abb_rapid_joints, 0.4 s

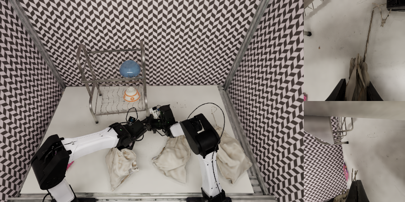R joints 25 123 61 33 -48 67, 397 18 59, 21 92 -34, -7 -33 -94, 2. L joints -50 100 69 -49 -31 -31, 288 96 87, 48 22 -85, -19 -92 -34, 28. Camera -112 -52 889, 63 0 -78, -1 -100 -1
T_ROB_R: MoveAbsJ [25.1,123.0,61.3,32.9,-48.2,66.7], vmax, fine, tool0;
T_ROB_R: g_MoveTo 2.1;
T_ROB_L: MoveAbsJ [-50.3,100.4,68.9,-48.8,-31.1,-30.6], vmax, fine, tool0;
T_ROB_L: g_MoveTo 27.6;

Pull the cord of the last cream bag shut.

T_ROB_R: MoveAbsJ [24.5,123.8,61.2,32.0,-42.2,68.9], vmax, fine, tool0;
T_ROB_R: g_MoveTo 0.0;
T_ROB_L: MoveAbsJ [-55.5,100.9,70.4,-53.2,-27.1,-39.1], vmax, fine, tool0;
T_ROB_L: g_MoveTo 21.9;
